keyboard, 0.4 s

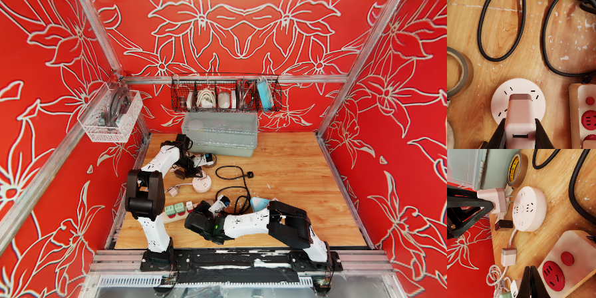R -100 804 350, -26 47 84, 46 83 -32, 0. L -123 773 488, 45 89 7, 23 -4 -97, 26. Camera 883, -1 77 64, 100 1 0

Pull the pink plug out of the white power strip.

R> a2 f3 s1 L> a1 f20 w50 i2 e1 l10 x14
